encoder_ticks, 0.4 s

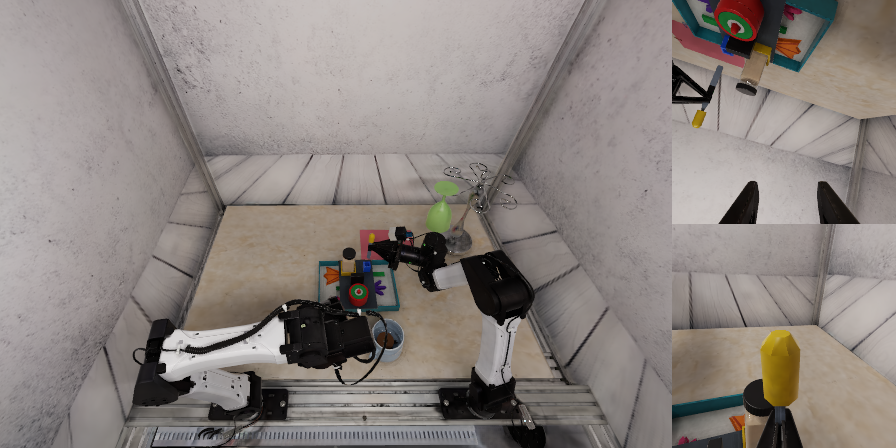R joints 15 116 51 67 -59 -2, 404 -44 172, 28 96 1, 96 -28 8, 5. L joints -81 72 68 -72 -53 87, 173 103 246, 82 0 -58, -20 94 -28, 36. Camera -144 76 886, 67 0 -74, 0 -100 0
2224,3369,2633,2806,1375,2023,5,1126,2863,2824,1227,1445,3040,36

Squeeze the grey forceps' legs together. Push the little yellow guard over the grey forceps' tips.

2225,3394,2638,2808,1383,2026,0,1126,2863,2824,1227,1445,3040,37
